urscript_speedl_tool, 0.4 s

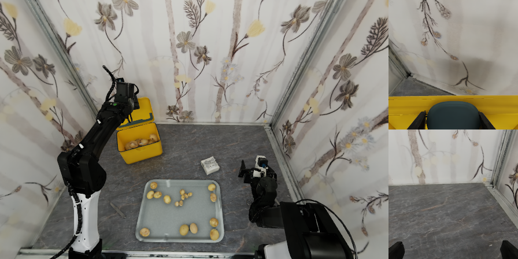R 282 672 406, 11 15 98, 99 -1 -11, 95. L -334 522 676, -32 47 82, 94 2 35, 50. Camera 803, 1 73 68, 100 -1 0

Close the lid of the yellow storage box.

speedl(in_tool([0.000, 0.000, 0.000, 0.00, 0.00, 0.00]), a=5) # right
rq_move(0) # right
speedl(in_tool([0.000, 0.000, 0.000, 0.01, 0.00, 0.02]), a=5) # left
rq_move(133) # left
